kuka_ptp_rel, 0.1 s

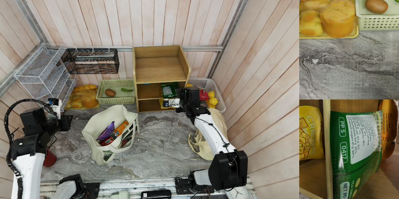R joints 6 79 65 -17 -5 -89, 425 -245 246, 84 18 -52, 52 4 85, 92. L joints 14 51 65 -50 11 8, 273 336 294, 81 0 -58, 0 -100 0, 40. Camera -119 -55 879, 64 -3 -77, -4 -100 0

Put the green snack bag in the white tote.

R: PTP_REL {A1 -0.27, A2 0.38, A3 -0.02, A4 0.46, A5 -0.07, A6 -0.01}
R: GRIP(92.3)
L: GRIP(40.3)
